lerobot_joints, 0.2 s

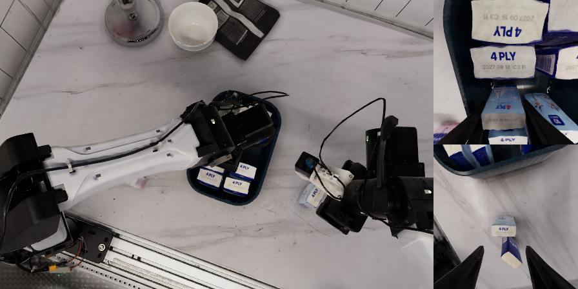R joints 18 87 67 -65 -9 -57, 257 -195 118, 3 17 -98, 97 -24 -1, 65. L joints -46 110 81 -55 -7 -45, 280 47 60, 16 1 -99, -2 -100 -1, 58. Camera 145 0 751, 20 7 -98, 34 -94 0
{"right_j1.pos": 17.5, "right_j2.pos": 87.4, "right_j3.pos": 67.4, "right_j4.pos": -65.4, "right_j5.pos": -8.9, "right_j6.pos": -57.5, "right_grip.pos": 73, "left_j1.pos": -45.7, "left_j2.pos": 110.5, "left_j3.pos": 80.8, "left_j4.pos": -55.0, "left_j5.pos": -7.2, "left_j6.pos": -44.8, "left_grip.pos": 65}

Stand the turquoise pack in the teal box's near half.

{"right_j1.pos": 20.0, "right_j2.pos": 87.7, "right_j3.pos": 63.4, "right_j4.pos": -60.4, "right_j5.pos": -7.8, "right_j6.pos": -52.9, "right_grip.pos": 74, "left_j1.pos": -45.6, "left_j2.pos": 109.1, "left_j3.pos": 85.9, "left_j4.pos": -61.5, "left_j5.pos": -6.7, "left_j6.pos": -44.6, "left_grip.pos": 66}
